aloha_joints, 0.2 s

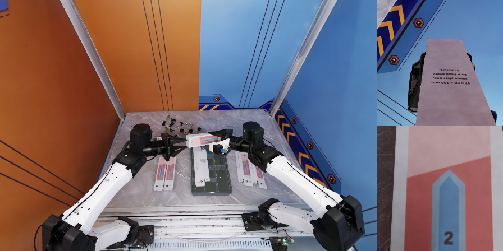R joints 21 63 48 -3 -34 -70, 296 -90 286, 54 81 -25, 54 -10 83, 48. L joints -27 70 59 -10 46 -106, 263 33 311, 26 -93 -26, 56 -8 82, 27. Camera -123 35 847, 67 -4 -74, -10 -99 -3
[-0.477, 1.218, 1.030, -0.174, 0.798, -1.851, 0.28, 0.359, 1.093, 0.842, -0.051, -0.600, -1.213, 0.50]

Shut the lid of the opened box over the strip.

[-0.507, 1.242, 1.036, -0.113, 0.775, -1.857, 0.27, 0.360, 1.091, 0.844, -0.053, -0.603, -1.217, 0.38]
